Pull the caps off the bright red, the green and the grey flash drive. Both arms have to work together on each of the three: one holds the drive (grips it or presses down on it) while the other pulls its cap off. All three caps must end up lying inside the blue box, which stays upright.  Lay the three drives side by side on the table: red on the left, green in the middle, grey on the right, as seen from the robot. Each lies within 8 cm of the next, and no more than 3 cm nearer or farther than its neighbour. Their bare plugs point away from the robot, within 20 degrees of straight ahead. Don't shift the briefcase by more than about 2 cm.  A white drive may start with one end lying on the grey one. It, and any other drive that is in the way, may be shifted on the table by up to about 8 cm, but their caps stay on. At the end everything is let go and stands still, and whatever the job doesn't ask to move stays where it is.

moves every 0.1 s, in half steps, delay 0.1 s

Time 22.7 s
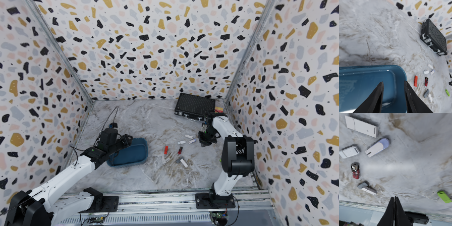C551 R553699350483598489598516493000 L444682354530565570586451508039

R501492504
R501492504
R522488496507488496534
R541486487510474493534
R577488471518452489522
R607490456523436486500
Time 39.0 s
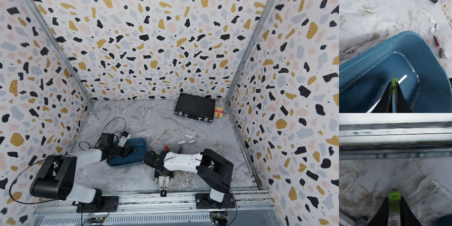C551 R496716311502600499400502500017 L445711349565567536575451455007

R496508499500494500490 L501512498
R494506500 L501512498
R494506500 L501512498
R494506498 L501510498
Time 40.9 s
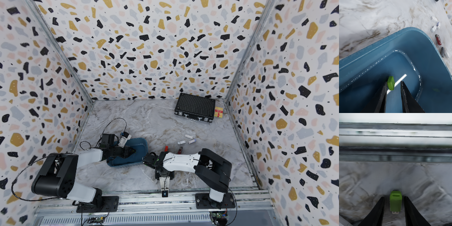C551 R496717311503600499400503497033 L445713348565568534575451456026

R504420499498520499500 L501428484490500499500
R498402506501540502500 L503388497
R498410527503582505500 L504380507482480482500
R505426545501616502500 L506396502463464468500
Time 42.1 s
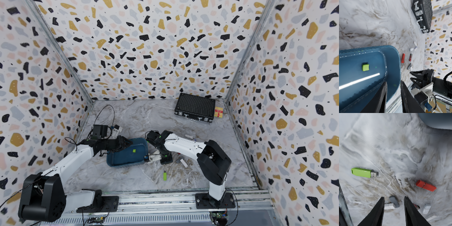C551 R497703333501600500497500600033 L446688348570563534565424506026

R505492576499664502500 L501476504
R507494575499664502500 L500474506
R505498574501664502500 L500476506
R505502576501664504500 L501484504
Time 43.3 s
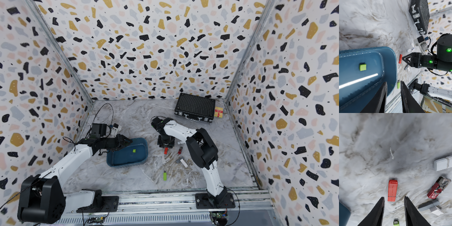C551 R498711353503600499599497487033 L446685349570561535564423506026

R502494513503512503500
R502494515503510503500
R502496513503508503500
R499494510
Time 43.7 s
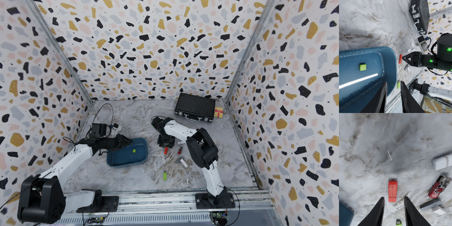C551 R498711354502600500598498482033 L446685349570561535564423506026

R496494505
R497494503
R498496501
R498496501
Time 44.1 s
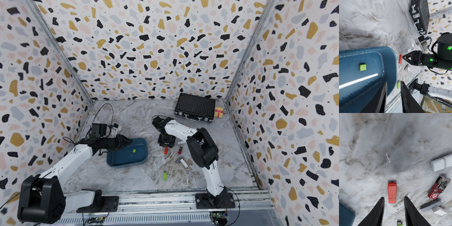C551 R498711354502600500598498481033 L446685349570561535564423506026

R498496501
R498496501
R498496499
R498496499
R498496499
R498496499
R498496499
R498496499
hold
R499496502
R499496502
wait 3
R497508495
R495518490498502499500
R495530490
R498542487
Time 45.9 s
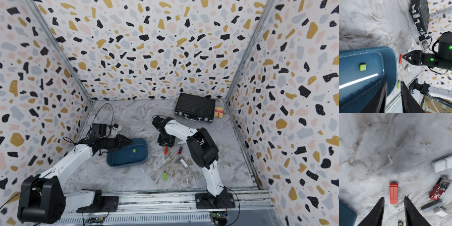C551 R497711355500600501598500481033 L446685349570561535564423505026

R500550485
R502550486495502496500
R503544488
R505544489495502494500
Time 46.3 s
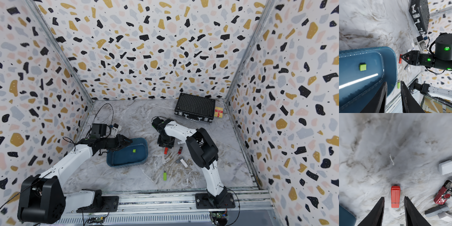C551 R496713355499600502598501480033 L446685349570561535564423505026

R506542487493500494500
R506538485493500494500
R508538486493500494500
R509538484492500491500
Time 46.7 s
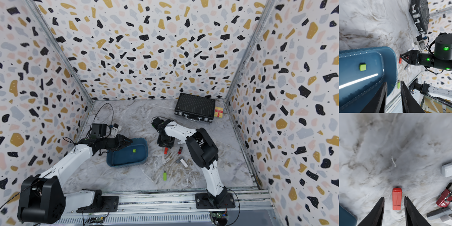C551 R496714355498600503598502480033 L446685349570561535564423505026

R509536484492500491500
R508530486493500494500
R507518490495502494500
R506510495
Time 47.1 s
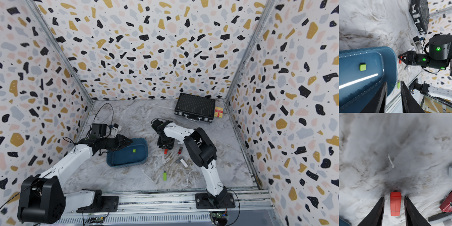C551 R496717354501600501598500481033 L446685349570561535564423505026

R506510495
R506510495499500498467 L512494503502496499512
R506510495499500498467 L523490507503492497512
R506510493497500497485 L546480505502488494506
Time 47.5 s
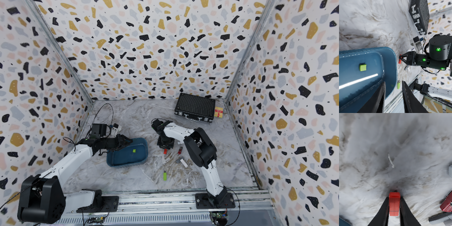C551 R496717354500600501598500480015 L446686349570561536564423507038

R506510493497500497485 L564468502500484492500
R510490488493500496485 L572460502500480487500
R512470481491500495490 L572458502498476485500
R505442476482514505490 L571462506494474484500
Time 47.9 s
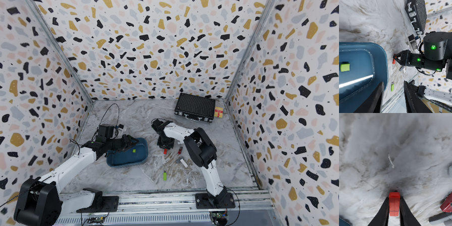C551 R497717353501600500598499480015 L458682347571559538560421509038

R496414478477528516490 L574464509495472482500
R481388488465562534490 L575466514495472480500
R474372495454590545490 L578468519495472480500
R474368505445606544490 L573486528492474479500
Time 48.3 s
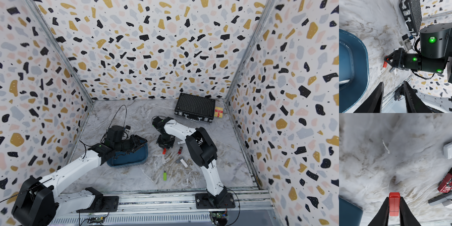C551 R495708352490599486591503459015 L471679345573555541554417516038

R467368507440610541490 L570500533491476481500
R469390507451588532490 L553502534492480483500
R475420507461566520490 L538498528494484486500
R486450498472540511490 L523486521499488489500
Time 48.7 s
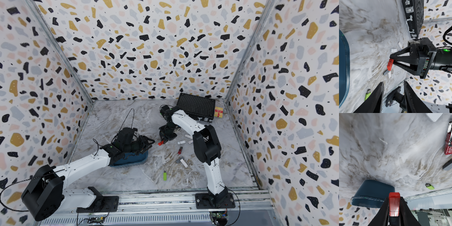C551 R491694356465591476562503421015 L479684347572555542548417527038

R492466498481522507490 L516480515502492492500
R499478496488512505490 L513478512504494493500
R502482499493508504490 L511478512506496495500
R502480501495506503490 L512480510506498495500
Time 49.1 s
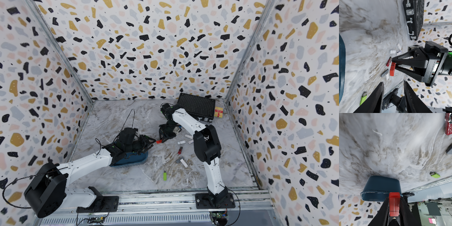C551 R489693355462589474555499417015 L480684348572554543546416528038

R503482503497504503490 L510482509
R501482502 L510482507
R501488502 L508484509
R501494498 L505488506
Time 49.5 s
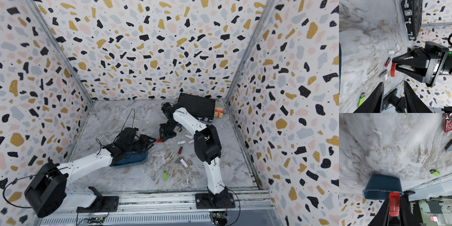C551 R490691356461588473553498415016 L481682349573552544545415527038

R500496500 L501494504
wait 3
L505502506501500498500
L511502512503498497500
L516506515
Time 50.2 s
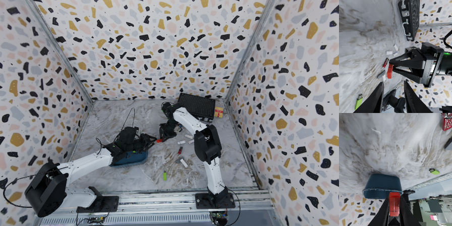C551 R490691355461588473553497415015 L482682350573551545544414527038

L516508515
L516510515
L517512513
L514512510501500498500
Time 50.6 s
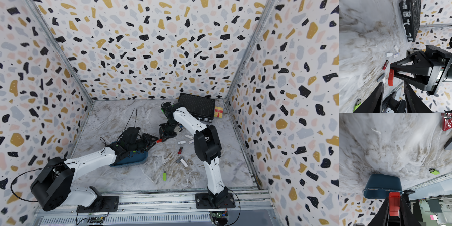C551 R490690356461588473553497415016 L484685352573551546544414527038

L512512508
L507508504500500500500
L506506502
L504502499
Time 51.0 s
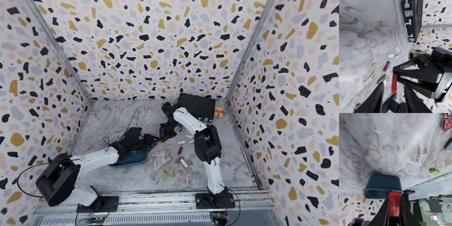C551 R490690356461588473553497415016 L485687353573552545544414528038

hold
hold
hold
hold
L500502500498500501462
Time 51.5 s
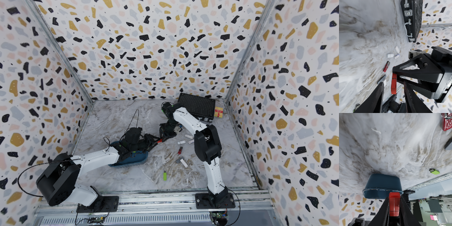C551 R490690356461588473553498415016 L486687353573551546544414527038

L500502500498500501462
L500502500498500501484
L501500498500502500494
L501500498500502500494
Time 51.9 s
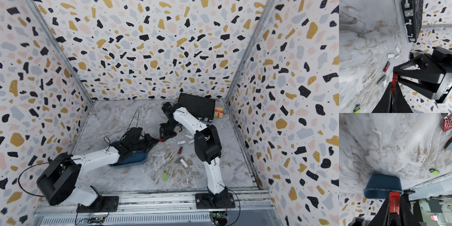C551 R490690356461588473553498415016 L486687353572552545544414528007

L501500498500502500494
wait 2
L497502497
L495502494498502501494
L491500489
L485500481495502503494
L476494474495502503494
L468490468495504503494
L463482470498502501494
L464476475502502499494
